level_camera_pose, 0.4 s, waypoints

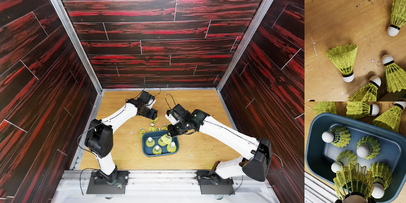R 94 687 319, -38 92 12, 86 31 40, 24. L -23 736 481, 35 89 31, 87 -17 -47, 76. Camera 884, -2 77 63, 100 2 0
R523672330462592512586531540024 L494684370535589531587483453076

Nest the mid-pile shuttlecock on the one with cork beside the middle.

R512671313477594526573499569019 L497694376504599514597500474075
